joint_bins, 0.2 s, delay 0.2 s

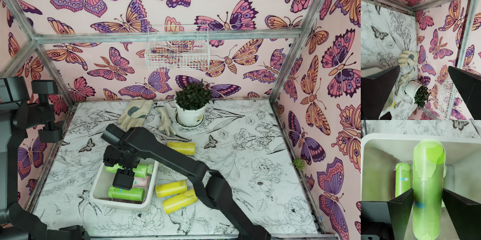R joints 61 129 134 -73 -4 -20, 239 150 169, 12 35 -93, 99 -15 7, 43. L joints 10 80 106 -64 9 -82, 357 340 374, 78 -2 -62, 62 -3 78, 86. Camera -121 -52 883, 63 0 -77, -2 -100 -1

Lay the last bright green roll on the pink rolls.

128 131 125 129 127 127 111 128 128 128 128 128 128 254
